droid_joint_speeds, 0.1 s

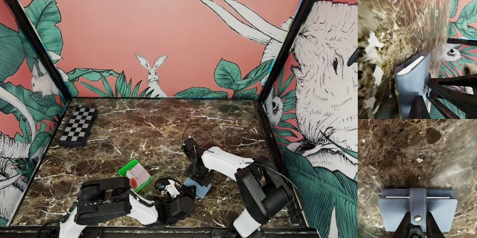R joints 33 91 51 -48 2 69, 220 -170 37, 4 -3 -100, -60 -80 0, 21. L joints -78 124 54 37 -40 -112, 190 -145 25, 74 -52 -43, 36 -25 90, 0. Camera -128 -75 881, 63 -1 -77, 0 -100 1

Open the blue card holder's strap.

[-0.28, 0.21, 0.25, -0.27, -0.38, -0.28, 0.91, 0.00, 0.00, 0.02, -0.04, 0.00, 0.01, 1.00]
